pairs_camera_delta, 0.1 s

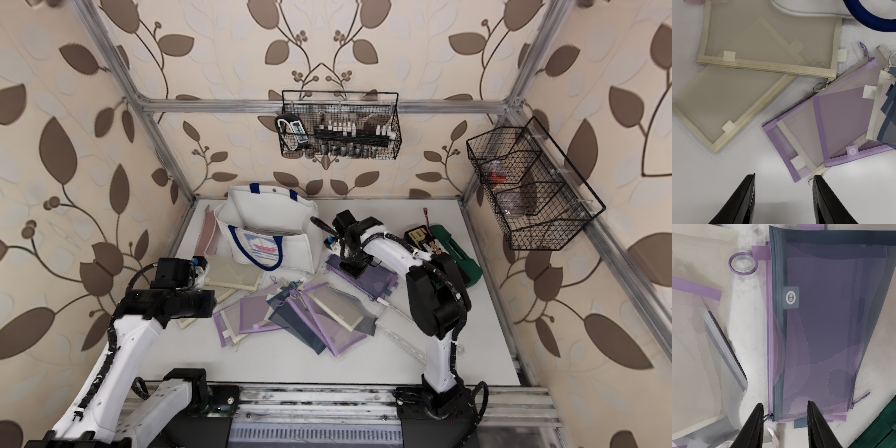R 63 145 923, 1 50 86, 61 -69 40, 29. L -351 214 791, 1 25 97, 100 2 -2, 40. Camera 896, -1 -63 -78

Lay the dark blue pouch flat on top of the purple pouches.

R: position x=+42 y=+7 z=-59 rotation rx=+0.2 ry=-0.2 rz=+0.1 grip=+1 | L: position x=+0 y=+0 z=+0 rotation rx=+0.0 ry=+0.0 rz=+0.1 grip=-1
